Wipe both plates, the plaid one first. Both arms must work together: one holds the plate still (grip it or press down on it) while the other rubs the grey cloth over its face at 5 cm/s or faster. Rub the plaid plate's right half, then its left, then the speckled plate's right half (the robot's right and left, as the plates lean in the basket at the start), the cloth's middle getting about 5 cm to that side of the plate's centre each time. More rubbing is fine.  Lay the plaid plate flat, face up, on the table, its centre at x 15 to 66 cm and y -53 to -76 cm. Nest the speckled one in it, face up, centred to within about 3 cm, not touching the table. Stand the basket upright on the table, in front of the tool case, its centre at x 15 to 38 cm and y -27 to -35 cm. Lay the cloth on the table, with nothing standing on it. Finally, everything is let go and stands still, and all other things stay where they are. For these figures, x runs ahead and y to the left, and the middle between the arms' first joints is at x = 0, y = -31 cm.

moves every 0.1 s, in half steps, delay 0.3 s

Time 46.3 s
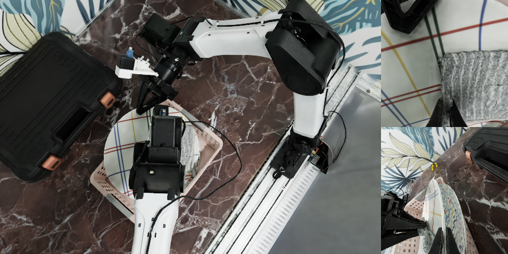C574 R465655303442531425452561563004 L470666282473589537595531495010

R506508498498502494498 L432480474453596567490
R508506497 L441488467461576558490
R506504495 L458500456476542541491
R506502495 L474510450486518531491
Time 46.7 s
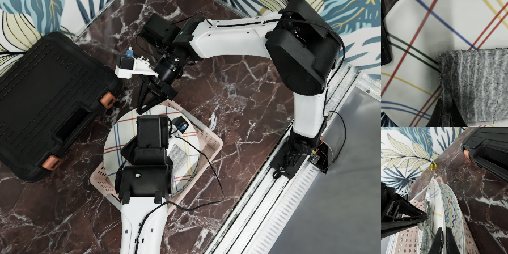C574 R465655304442532425454563563004 L465663282472589536561546435010

R503496498 L475504461493504521491
R499494498502498506498 L478500474495498516491
R497492500502498506498 L479496483495496514491
R497492500502498506498 L479496483494496512491
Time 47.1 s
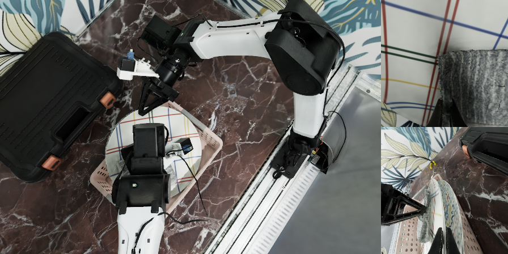C574 R466657303443534425457565562004 L463664278468588536535546418010

R497492500502498506498 L479496483494496512491
R497492500502498506498 L479496483494496512491
R497492500502498506498 L479496483494496512491
R497492500502498506498 L479496483494496512491
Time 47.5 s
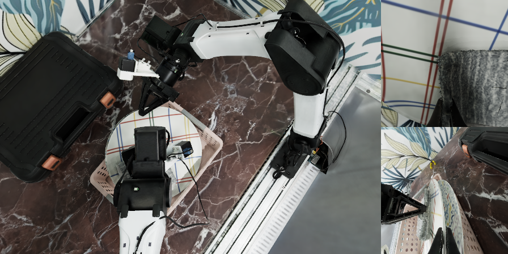C574 R466657303443534425457565562004 L463665277467587536533547418010

R497492500502498506498 L479496483496496511491
R497492500502498506498 L479496483496494511491
R497494500 L479496483495494509491
R497494500 L481496485495494509491
R498494501 L481496485495494509491
R498494501 L484474469496492508491
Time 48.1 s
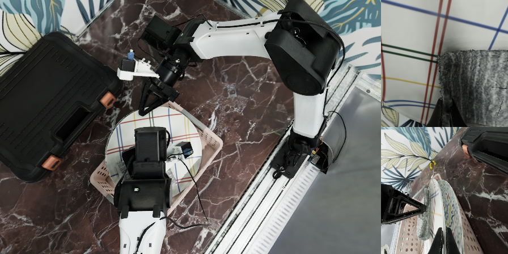C574 R466657303443534425457565562004 L463665277466587536533547418010

R498494501 L486454455498488507491
R498494501 L488430439498484504491
R498500504 L494412431503480500491
R497508510501506492498 L500396424506476495491
R497514515504508489498 L503384422508474491491
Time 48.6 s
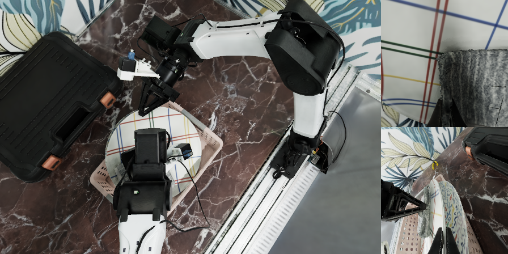C574 R466655302443531424452563561004 L462663275464587535533546418010

R495516516507510489498 L500374409507466487491
R493514518508508491498 L499368397508460484491
R495514516509508493498 L497366388507454479491
R495514514509506495498 L496368381507450477491
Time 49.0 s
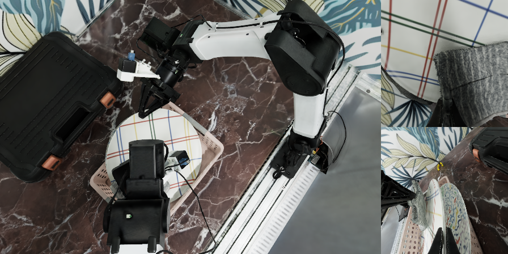C574 R466654301445528421450564558004 L461652265463587532543547422010

R496514511509504498498 L499388394506456478491
R496510508507504499498 L505412405504462479491
R498508507506502501498 L509444430501474484491
R499506506 L512464453501484489491
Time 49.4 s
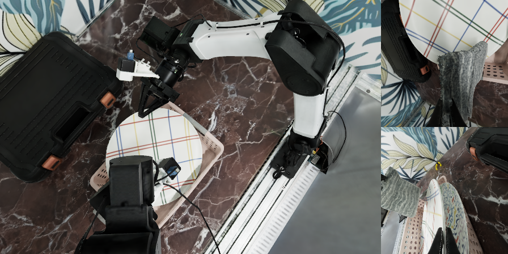C574 R466654301444529422453566559004 L460636254462588528558546433010

R500504503 L512472470504492492491
L511472479507496492491
L512470486509496493491
L510468487511498494491
